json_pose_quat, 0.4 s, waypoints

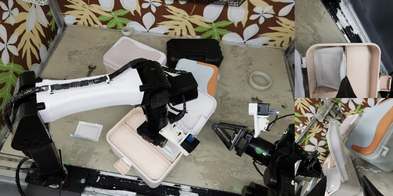R 177 -178 195, 52 83 -20, 48 -48 -74, 63. L 111 -18 171, -27 -18 -94, -84 53 14, 1. Camera -104 -12 755, 52 8 -85, 16 -99 0
{"right": {"position": [0.177, -0.178, 0.195], "rotation": [0.508, -0.773, -0.062, -0.375], "gripper": 0.063}, "left": {"position": [0.111, -0.018, 0.171], "rotation": [0.166, 0.486, -0.858, 0.010], "gripper": 0.001}}

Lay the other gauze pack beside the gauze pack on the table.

{"right": {"position": [0.177, -0.177, 0.194], "rotation": [0.509, -0.771, -0.061, -0.379], "gripper": 0.064}, "left": {"position": [0.094, 0.008, 0.262], "rotation": [0.182, 0.476, -0.858, 0.062], "gripper": 0.000}}
